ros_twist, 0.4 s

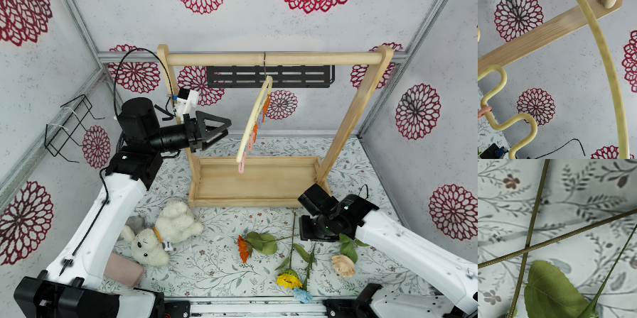R 201 -169 119, 21 4 -98, -5 -100 -6, 50. L 336 92 442, 29 -96 -3, -45 -16 88, 59. Camera -59 59 798, 64 -1 -77, -1 -100 0

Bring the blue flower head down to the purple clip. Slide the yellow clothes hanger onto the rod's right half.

right_twist: {linear: {x: -0.080, y: -0.024, z: -0.013}, angular: {x: -0.10, y: -0.01, z: -0.66}}
right_gripper: {position: 0.050}
left_twist: {linear: {x: -0.009, y: -0.021, z: 0.051}, angular: {x: -0.07, y: 0.08, z: -0.15}}
left_gripper: {position: 0.060}
